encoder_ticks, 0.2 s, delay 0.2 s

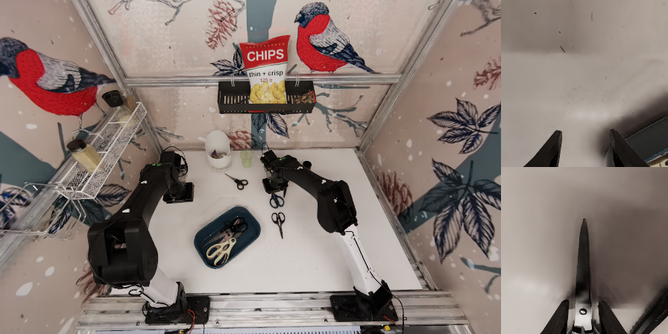R joints 32 143 124 -60 3 12, 457 -41 14, 18 6 -98, 29 -96 0, 26. L joints 5 96 77 -58 2 0, 351 324 123, 22 0 -98, 7 -100 2, 43. Camera -51 62 796, 64 0 -77, -1 -100 -1
2409,3674,3462,1365,2082,2190,26,2100,3137,2929,1386,2074,2050,43

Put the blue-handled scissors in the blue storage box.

2415,3656,3472,1344,2082,2178,0,2100,3137,2929,1386,2075,2050,44
